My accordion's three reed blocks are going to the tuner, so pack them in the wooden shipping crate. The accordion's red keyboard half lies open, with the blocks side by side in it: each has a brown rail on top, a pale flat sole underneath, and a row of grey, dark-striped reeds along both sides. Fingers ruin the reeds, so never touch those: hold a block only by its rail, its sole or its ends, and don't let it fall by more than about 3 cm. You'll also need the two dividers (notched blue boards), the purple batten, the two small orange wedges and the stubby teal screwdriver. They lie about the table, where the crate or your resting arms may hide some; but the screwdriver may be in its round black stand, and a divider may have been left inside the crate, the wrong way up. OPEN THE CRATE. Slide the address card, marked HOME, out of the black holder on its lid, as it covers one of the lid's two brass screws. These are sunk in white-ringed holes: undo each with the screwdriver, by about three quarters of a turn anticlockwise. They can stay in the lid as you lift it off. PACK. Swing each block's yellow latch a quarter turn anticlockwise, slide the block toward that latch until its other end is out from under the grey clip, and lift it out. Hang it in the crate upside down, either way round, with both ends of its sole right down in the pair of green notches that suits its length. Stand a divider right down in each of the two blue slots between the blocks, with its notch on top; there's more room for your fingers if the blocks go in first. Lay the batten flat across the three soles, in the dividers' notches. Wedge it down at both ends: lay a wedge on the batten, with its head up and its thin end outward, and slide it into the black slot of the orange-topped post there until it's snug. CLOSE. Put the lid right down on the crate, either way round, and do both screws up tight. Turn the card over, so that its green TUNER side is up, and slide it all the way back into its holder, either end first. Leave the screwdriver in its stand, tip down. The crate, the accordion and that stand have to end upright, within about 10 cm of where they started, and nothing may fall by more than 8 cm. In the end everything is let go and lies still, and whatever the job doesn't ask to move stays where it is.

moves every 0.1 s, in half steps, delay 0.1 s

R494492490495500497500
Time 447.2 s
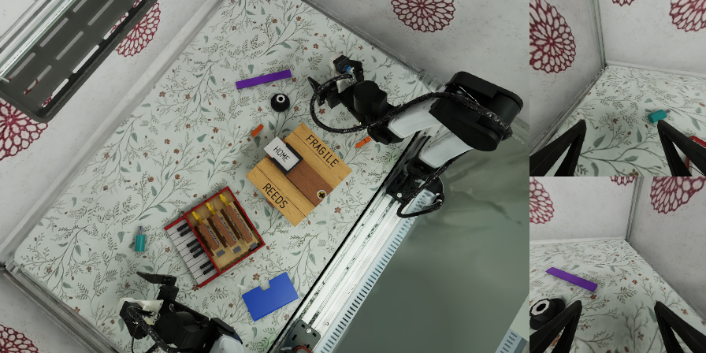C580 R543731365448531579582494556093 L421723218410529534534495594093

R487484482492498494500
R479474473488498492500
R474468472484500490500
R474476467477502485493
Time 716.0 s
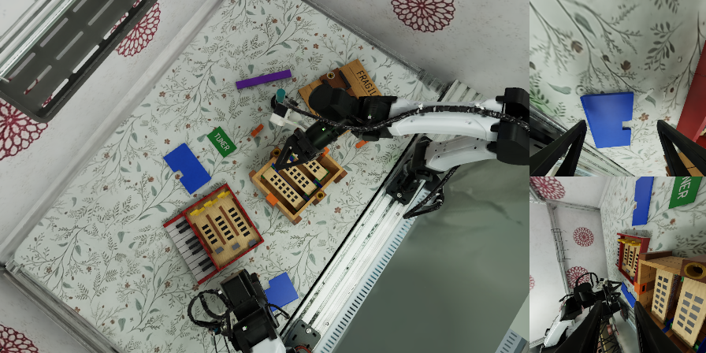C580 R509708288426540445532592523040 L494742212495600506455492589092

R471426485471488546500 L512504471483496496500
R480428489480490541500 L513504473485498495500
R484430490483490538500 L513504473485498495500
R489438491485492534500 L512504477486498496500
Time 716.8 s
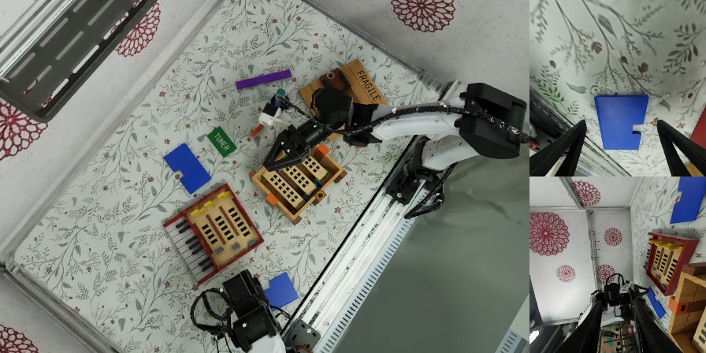C580 R502700286422509439511599501040 L495743208497600498453500588092

R499456490494492526500
R502462490497492521500 L498498504
R505464490501492520500 L498498504
R508470491503492516500 L498498504
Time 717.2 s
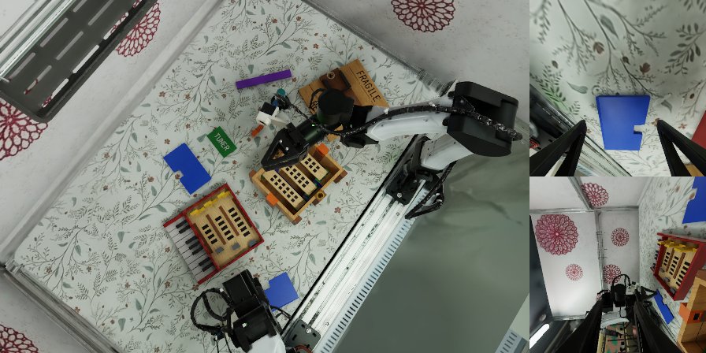C580 R500698286421502438506600496040 L495743208497600498453501588092

R508476491505494515500 L498498504
R506478492503494513500
R505482493503496510500
R506486495502496509500
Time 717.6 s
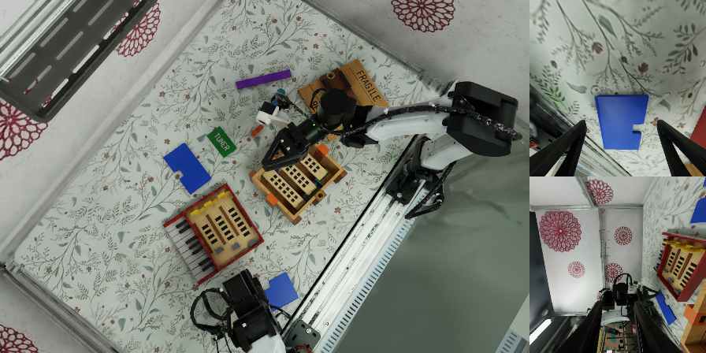C580 R500696285422499437502600496040 L495743208497600498453500588092

R503494497
R502496499
hold
hold
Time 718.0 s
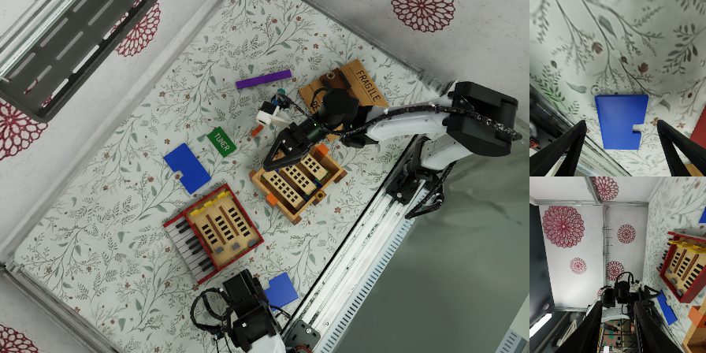C580 R501694284424497436498600497040 L495743208497600498453500588092

R498504501
R498504501
R498504501
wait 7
L500510500
L500518500
L502522499
L505526493
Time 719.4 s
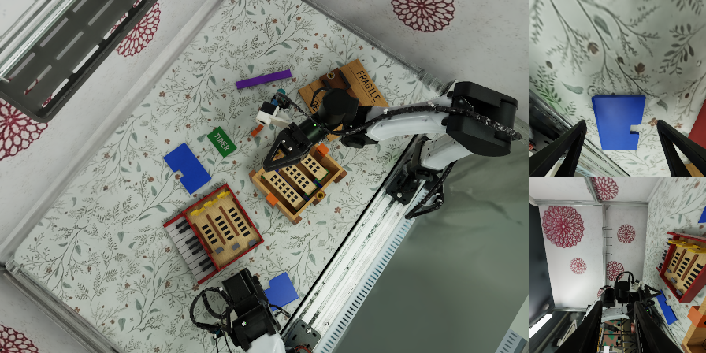C580 R501694284424497436498600497040 L495744209497600499453499588092

L507524489
L507524489
L505526490
L507528489
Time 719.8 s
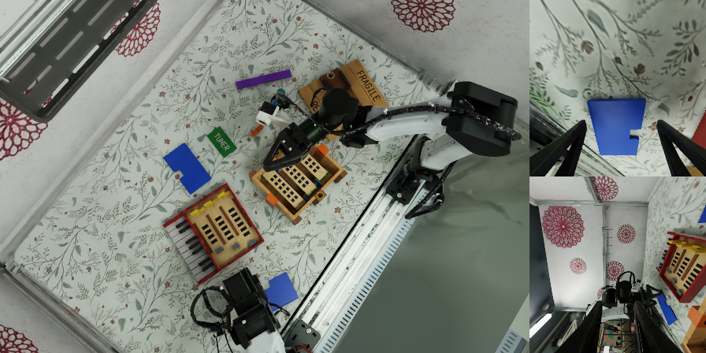C580 R501694284424497436498600497040 L495746209496600500453499588092

L507522489
L505516490
L505512490
L505510488
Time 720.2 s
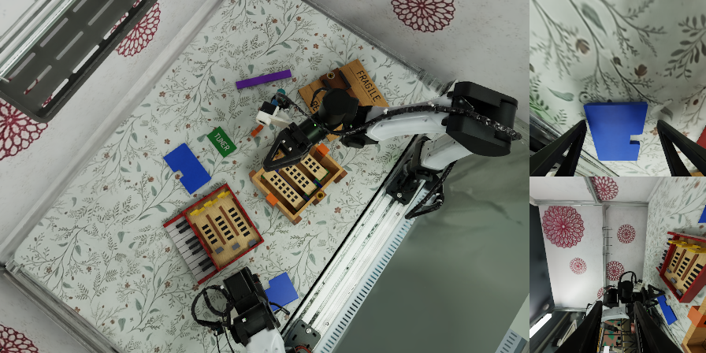C580 R501694284424497436498600497040 L495748210496600500453498588092

L507510486
L508510485
L507508486
L503504492
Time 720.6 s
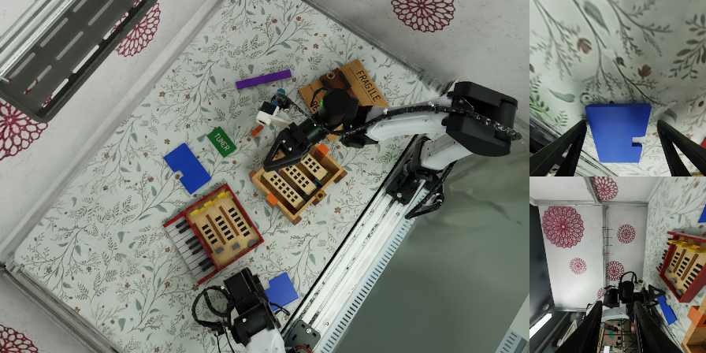C580 R501694284424497436499600497040 L495749209497600499453500588092

hold
hold
hold
L500500500500500500474
L500500500500500500474
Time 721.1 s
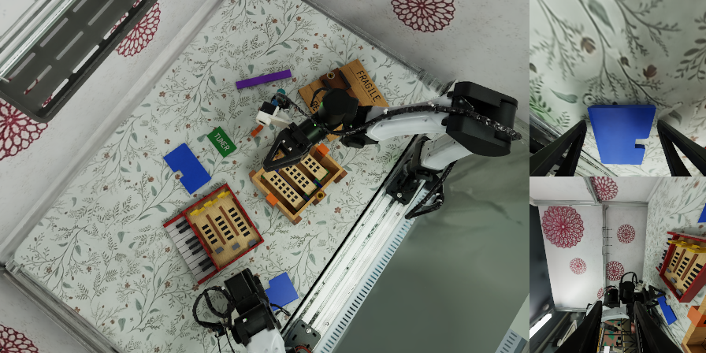C580 R501694284424497436499600497040 L495749208497600498453500588087

L500500500500500500485
L500500500500500500493
L500500500500500500493
L500500500500500500493
R503500500505498496500 L500486500
R504500502510496494500 L500472500
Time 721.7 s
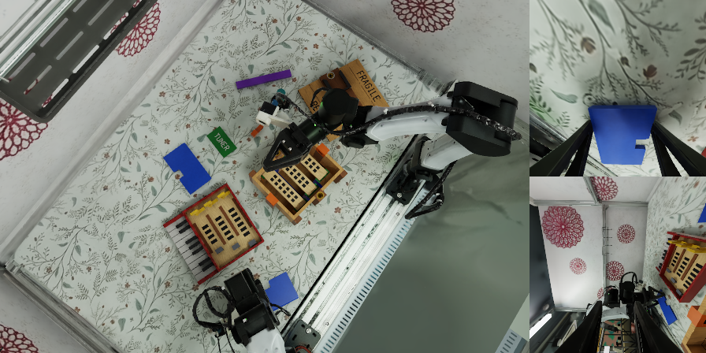C580 R501695284424498436499600497040 L495749208497600498453500588074

R507496502519494492500 L497446515506504500490
R508482501525492495500 L494424536511508501490
R508472501523492502500 L494430539511510501490
R510478502521492500500 L499444551514516498490
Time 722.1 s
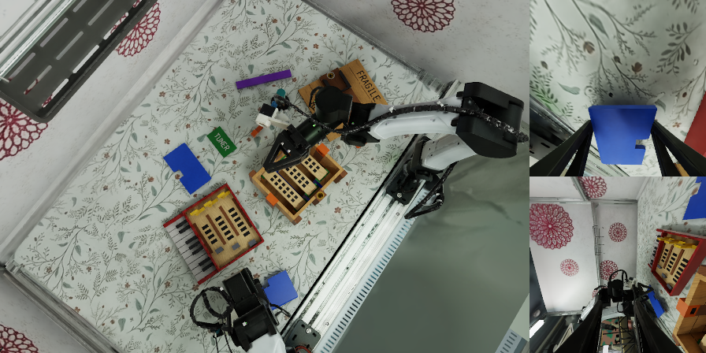C580 R502697284425507434507600503040 L494742211495600502454497589074

R510488502520490496500 L504456560517522496490
R508484503521490497500 L501454578523526496490
R510476502523490499495 L497452592527530498490
R514476501523490499495 L495450599530532498490
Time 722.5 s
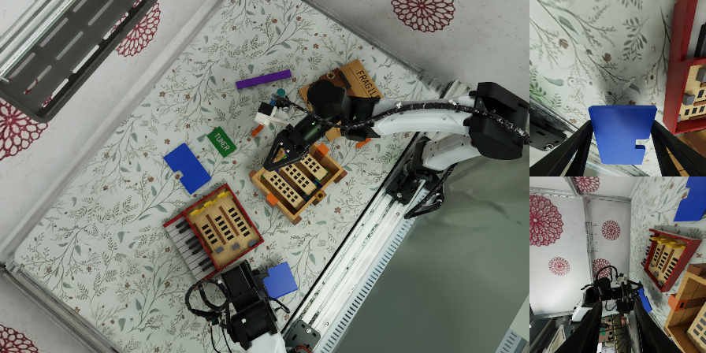C580 R502698285427517433512599511039 L494736218496600509462490592074

R516478500521488497500 L495450602531532500490
R514480501523488496500 L493448606534532500490
R515480503523488496500 L493446609537532500490
R515480503523488496500 L493446609537532500490
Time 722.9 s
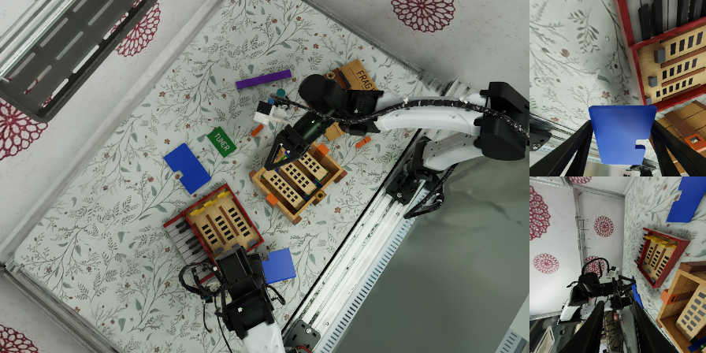C580 R503698285431526433516596521035 L492730230498598520474480595074

R518484503525490495500 L494444610538534502490
R517488504525490492500 L494442613538534502490
R515490505526490491500 L495440615538534502490
R515492505528490489495 L494438616541534502490
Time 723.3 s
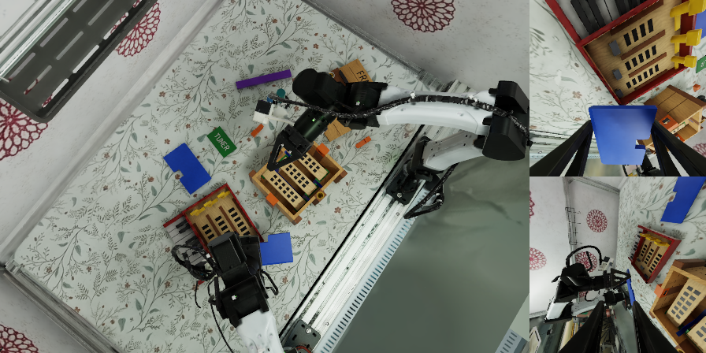C580 R505696286436536433518593532035 L491725243502595532487469594074

R517500504528488487495 L497436616541534502490
R520504504528488484500 L495436615541534502490
R520504504528488484500 L497434616542534503490
R521502500531486484500 L497432616542536503490
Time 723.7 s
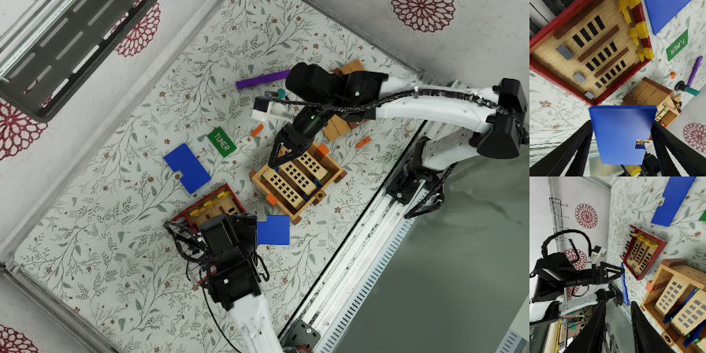C580 R506696288441549436523586545031 L489719256507590543498457590074

R523500499531486484500 L498430615542536503490
R521500500525488486500 L497432610542534503490
R520500502519490489500 L501436599539532503490
R517500501515492490500 L500440587537528503490
